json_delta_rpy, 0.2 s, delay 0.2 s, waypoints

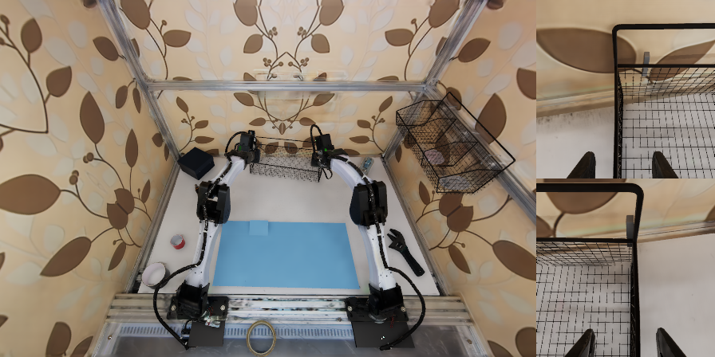R 620 -188 91, 65 -9 -76, -14 -99 0, 43. L 662 147 98, 75 -12 -65, -16 -99 0, 40. Camera -134 60 880, 63 1 -77, 1 -100 0

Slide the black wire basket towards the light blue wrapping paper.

{"right": {"position": {"x": 3.5, "y": -5.1, "z": -14.9}, "rotation": {"roll": 0.4, "pitch": 0.3, "yaw": -0.9}}, "left": {"position": {"x": 8.1, "y": 4.0, "z": -18.3}, "rotation": {"roll": 0.4, "pitch": -0.5, "yaw": 0.1}}}
